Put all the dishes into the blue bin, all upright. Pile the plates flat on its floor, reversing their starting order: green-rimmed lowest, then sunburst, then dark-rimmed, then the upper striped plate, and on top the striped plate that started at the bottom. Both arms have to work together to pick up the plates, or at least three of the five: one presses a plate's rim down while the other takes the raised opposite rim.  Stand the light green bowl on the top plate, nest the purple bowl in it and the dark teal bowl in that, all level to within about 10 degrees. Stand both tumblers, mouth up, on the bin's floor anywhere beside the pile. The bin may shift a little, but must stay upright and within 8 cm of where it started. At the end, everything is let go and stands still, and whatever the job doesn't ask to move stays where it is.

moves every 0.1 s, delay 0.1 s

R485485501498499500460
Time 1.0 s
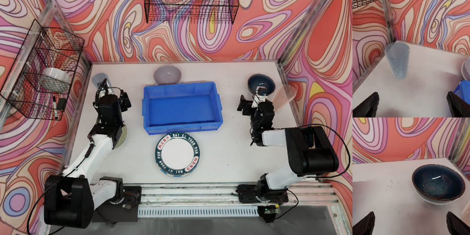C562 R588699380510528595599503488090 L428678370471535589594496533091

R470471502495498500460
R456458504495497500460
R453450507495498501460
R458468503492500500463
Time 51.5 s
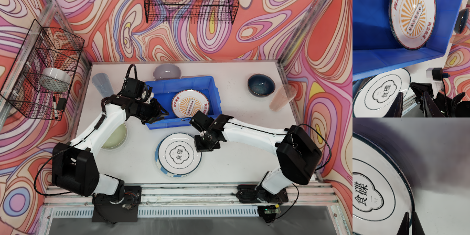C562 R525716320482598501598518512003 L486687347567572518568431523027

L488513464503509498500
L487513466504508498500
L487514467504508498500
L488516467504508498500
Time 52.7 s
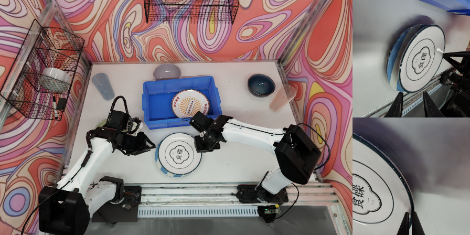C562 R525717320482598500598517512003 L472702318565576509574435514027

R499509500 L501504491502504496500
R499508500 L502503492502504496500
R499509501 L502503493502504496500
R499509501 L501503493502504496500
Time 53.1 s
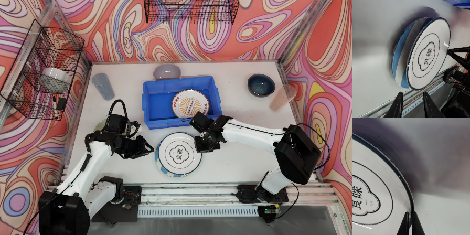C562 R525718320482598500598517512003 L470704315564576508575435513027

R499509501 L501503494502503496500
R499509501 L502501496502503496500
R499509501 L504500498502503495500
R499508501 L504499500502502495500
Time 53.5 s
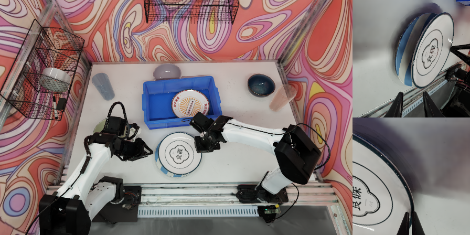C562 R525718320482598500598517512003 L470705313564577507576436512027

R499507501 L505499501502502495500
R498503501 L505499500502502495500
R500502500 L505499500502502495500
L504499502502501496500
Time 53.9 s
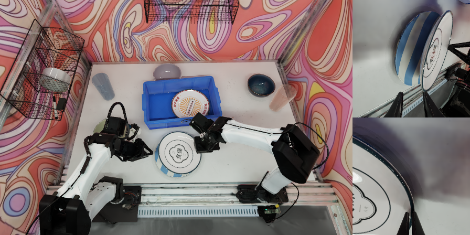C562 R525719320481598501598518512003 L470705312565576506575435512027

R501501499 L503498504503501497500
R502501499 L502498504503501498500
R502501499 L501499503
R502501499
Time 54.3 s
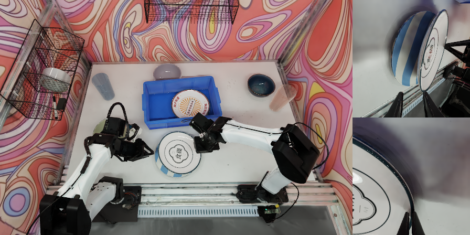C562 R525720320481598501597519512003 L471705313567574507573432510027

R502501499
R502501499
R502501499
hold
L508501500499499503500
L516500501498499505500
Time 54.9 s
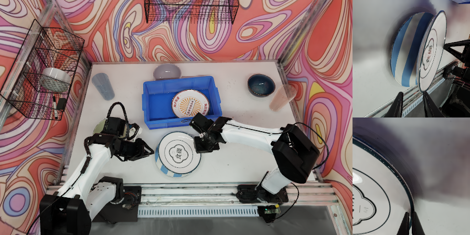C562 R525720320481598501597519512003 L471704313568573508573432509027

R502501499 L520507502499499505500
L516512507500496504500
L508513511500494504500
L506513511500494503500
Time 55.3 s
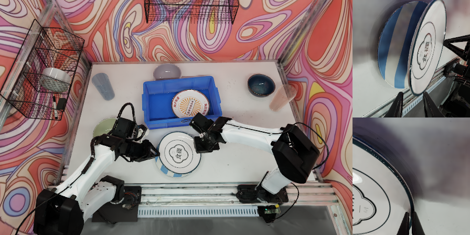C562 R525720320481598501597519512003 L477706311567574504574433508027

L506510511502495503500
L507510509502496503500
L505509508502496503500
L504508509502496503500
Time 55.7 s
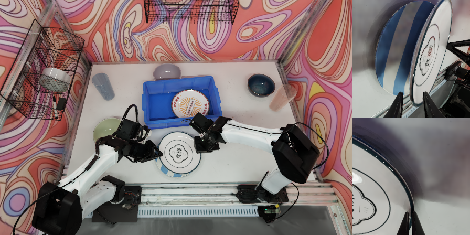C562 R525720320481598501597519512003 L480709312566575504574434509027

R502501499 L504508509502497503500
L505508508502497502500
L504507508502497502500
L502505507503497502500
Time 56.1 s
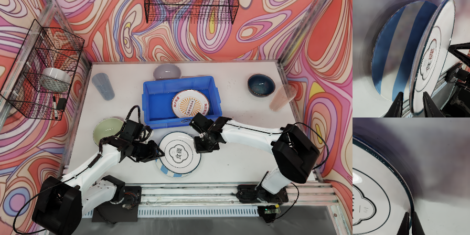C562 R525720320481598501597519512003 L482712313566575504574434510027

R502501499 L501502507503497503500
L500502506502497503500
L499502506502497503500
L498501506502498502500
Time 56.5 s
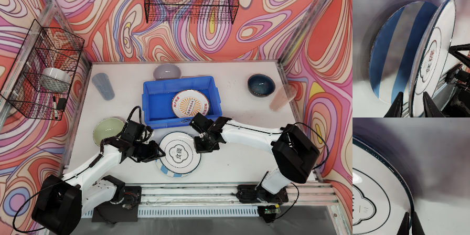C562 R525720320481598501597519512003 L482712313566575505574434510027

L498502505502498503500
L499501504501498502500
L499501503
L500500502
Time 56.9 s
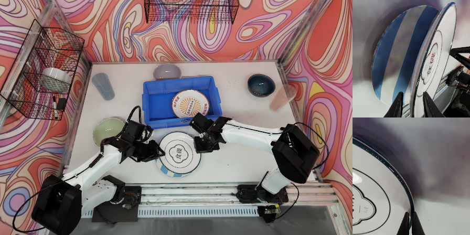C562 R525720320481598501597519512003 L482713314565576507575435510027

R502501499
hold
R502501499
hold
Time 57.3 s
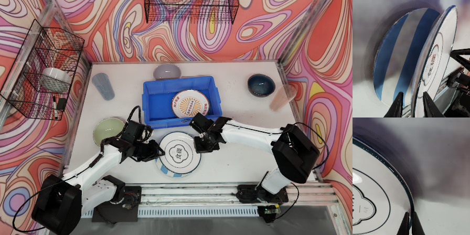C562 R525720320481598501597519512003 L482713314564576508576435511027

R502501499 L500499500500501500472
L500499500501501500472
L500499500501501500489
hold
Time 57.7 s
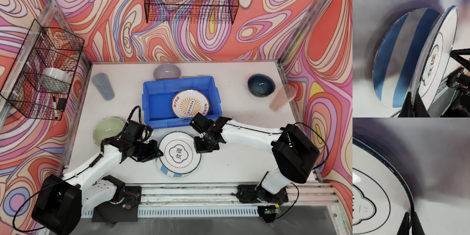C562 R525720320481598501597519512003 L482713314564576507575435511005

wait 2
R510490500 L498488500
R518480502 L496476500
R529475503 L496462499500500498496
R535468505 L499450500501500494496
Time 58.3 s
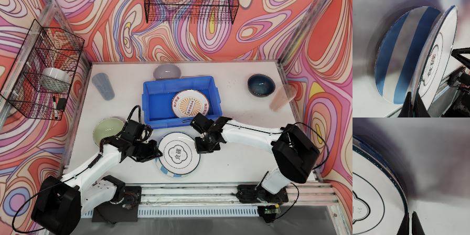C562 R527720320483599499598517512003 L481711313562578506577438511005

R535466505502499502500 L505443503503499489496
R532469502502498502500 L508444502504500486496
R525475500501497501500 L510454499502501486496
R522478499500497501500 L512458497501501486496
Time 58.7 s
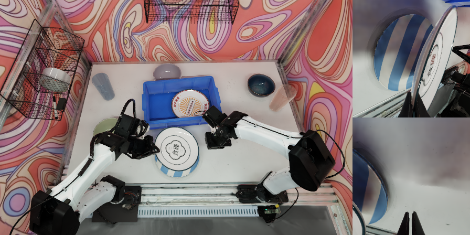C562 R537713322483599501598517510003 L479700314563577510576436512005

R518480499500497502500 L513460498501502486496
R517479500501497502500 L514460500502501485496
R514479500502497503500 L514460501503501485496
R511481499502497503500 L513466502502501486496
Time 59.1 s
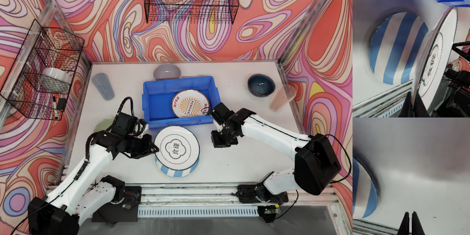C562 R543711323484599500598516510003 L479695313565575510574434513005

R510482499501498502500 L512470502502502487496
R509483499501498502500 L512473502502502488496
R509483499501498502500 L512475502503502488496
R509481501502498503500 L513475503503502488496
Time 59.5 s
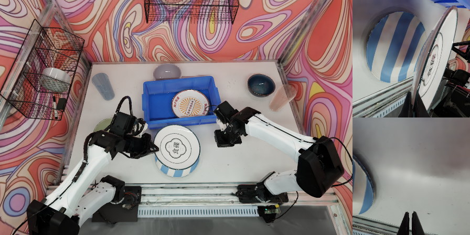C562 R546710323485599499598516511003 L479693313566574510573433514005

R506481501503499503500 L513475503504502488496
R503482501503499503500 L512476503504502489496
R501484500503499503500 L510481503503502491496
R500484501502499503500 L508487502502502493496
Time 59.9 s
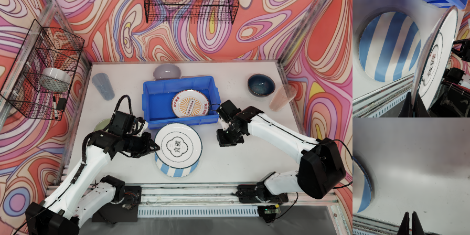C562 R548709323484599499598516511003 L481689313570570510569429513005

R500485501503499503500 L505494501501502496496
R500484501503499503500 L502499500
R499486502503499503500
R499489503502500503500
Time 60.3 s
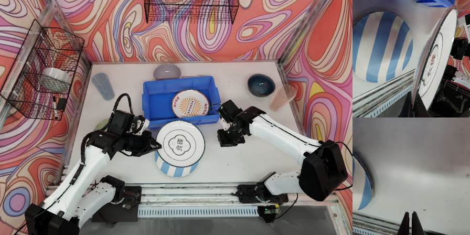C562 R549707322484599499598516512003 L482686314574567510566425511005

R498494503 L500502501
R498498502 L500502500
R499499501 L500502500
hold
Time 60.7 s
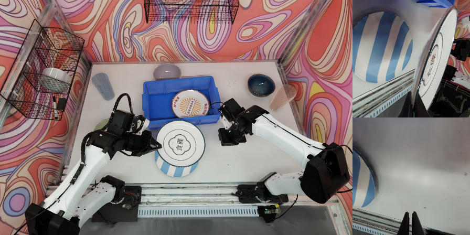C562 R548705323482598500598518512003 L482687314574566510566425511005

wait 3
L501501514500497500496
L503501528500495500496
L505500540500493499496
L507496546502492498496
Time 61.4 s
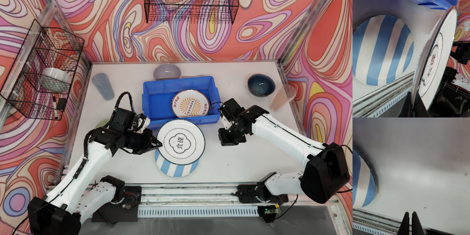C562 R548705323482598500598518512003 L483688317573567510566426514005

L507493547503492497496
L507492547503491497496
L507493547503491497496
L507494547502491497496
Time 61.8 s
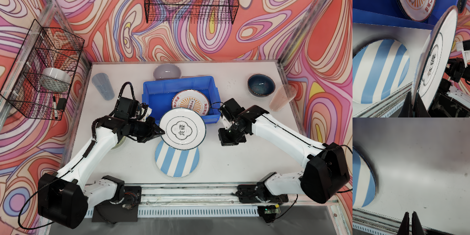C562 R548705323482598500598518512003 L485688331574566515564425518005

R488504499 L506494548502491498496
R476508497 L506494549502490498496
R466512495500502500500 L505494549503490498496
R462516494499503499500 L505495548503490498496
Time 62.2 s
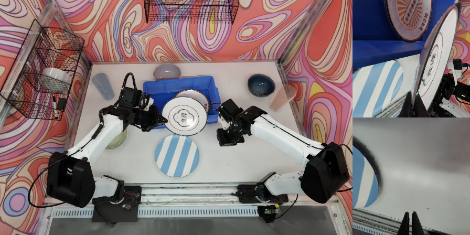C562 R545705322481598501597519514003 L488688344574564519560423522005

R463518496500505499500 L504497549503489499496
R464517498501506499500 L503498550502489499496
R464517499501507499500 L503499550503489500496
R463517499501507499500 L502499551503490500496
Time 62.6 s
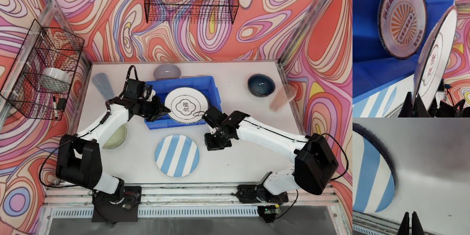C562 R533710319481598499597519513003 L491689357575562523557422527005

R471521500502506498500 L502499547503492501496
R479525501502505498500 L501499545503493501496
R490525502502505498500 L503507533503495503496
R496526502501504498500 L505515522502495504496
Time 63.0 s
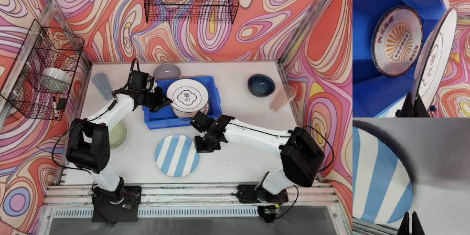C562 R524714319480598500597520511003 L493691370574562526555422529005

R501521500501503498500 L506523512501496505496
R504518497500502497500 L508527508501496506496
R504514497500501496500 L510530505501496506496
R504513496500501496500 L509534504501496506496
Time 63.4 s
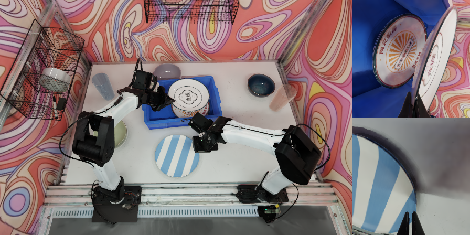C562 R522717320479598502597521509003 L495697373572564527557423530005

R505513496499501496500 L504529503500496505496
R505513495499501496500 L501527504500495504496
R505512495499501496500 L499523504501495504496
R504508496499500497500 L500522504502496503496
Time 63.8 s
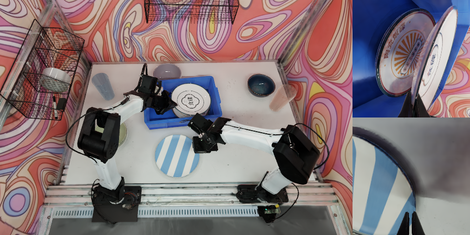C562 R523719320480598502598520508003 L498705373571566526559425531005

R502503499 L501521503502496503496
L500520502501496503496
L500518502501496503496
L499516503502496503496
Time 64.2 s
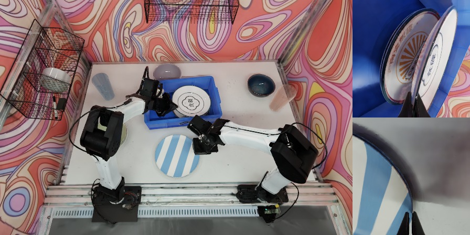C562 R524720319482598501598518508003 L499709373570566526559425530005

L499515503502496503496
L499516502501496503496
L499515502501497503496
L498513501500497503496
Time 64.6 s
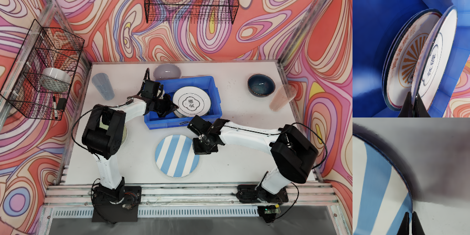C562 R524720319482598501598518508003 L499712373570566527559425530005

L497510500500497503496
L497508500501497503496
L497507500501496503496
L497507500501496503496
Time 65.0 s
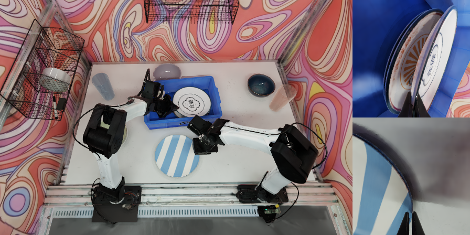C562 R524720319482598501598518508003 L499713374570566527559425530005

L497506500500497502496
L497504500500497502496
L497504500499497503496
L497504499499498502496
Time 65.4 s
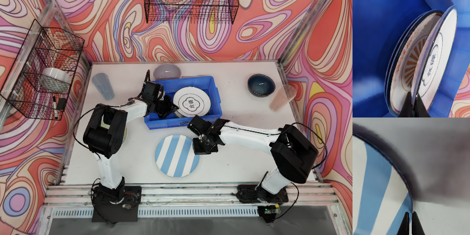C562 R524720319482598501598518508003 L500714374570565529559425529005

L496503499499498502496
L496503499498498502496
L496503498498499502496
L496503498498499502496
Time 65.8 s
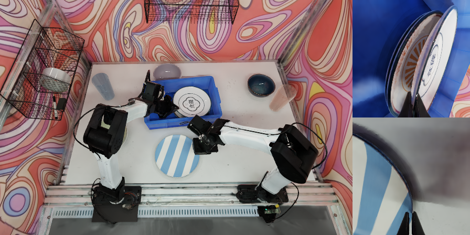C562 R524720319482598501598518508003 L500714374569566530559425529005

L496503498
L496503498
L497502498
R499499499 L497502498498499501524
R497499498 L497502498498499501524
R497499498 L496498497497500505518
R497499499 L495495495495501508500
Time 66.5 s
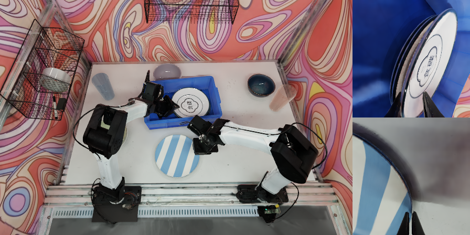C562 R524720319482598501598517508003 L499715374567568530560426532027

R497498499 L488488492496501507500
R497498499 L483482490498502505500
R497498499 L486468490502503499500
R497498500 L492457494505504494500
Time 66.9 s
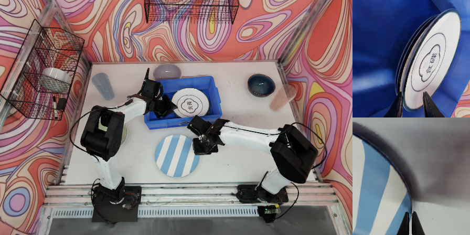C562 R524720318483598501598517508003 L495712372562573528564432535027

R498498501 L498451496507505491500
R498498501 L504465495504506492500
R498498501 L501470486503508493500
R498498501 L498470478502510495500
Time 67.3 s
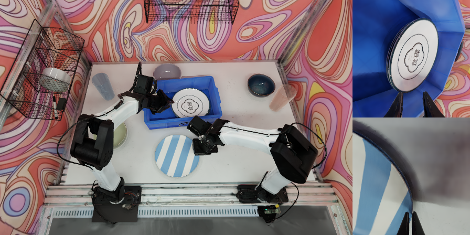C562 R524720318483598501598517508003 L492700371565569533561428532027

R498498501 L497471478502510495500
L494478470502511497500
L491489463499512500500
L488499455497512502500
